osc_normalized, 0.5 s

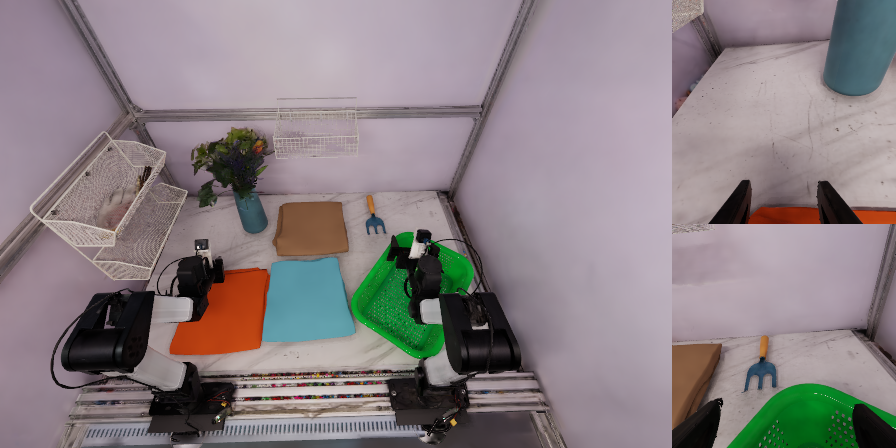R 388 -303 160, 100 -2 -9, -2 -100 -9, 92. L 382 334 81, 89 15 -43, 11 -99 -12, 46. Camera -137 -67 864, 65 -1 -76, -2 -100 0

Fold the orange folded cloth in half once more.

[0.000, 0.000, 0.000, 0.000, 0.000, 0.000, -0.99, -0.007, -0.074, 0.038, 0.216, 0.320, -0.409, 0.22]
